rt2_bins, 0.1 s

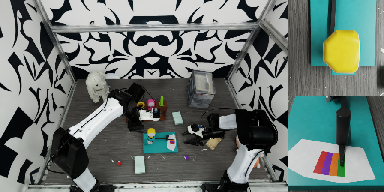R 259 -163 40, -2 91 -42, 100 2 0, 45. L 259 74 186, 0 -35 -94, -100 -2 0, 55. Camera -124 68 889, 63 -1 -78, -1 -100 0

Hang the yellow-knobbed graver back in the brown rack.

0 128 128 128 128 128 128 125 128 128 128 128 128 128 101
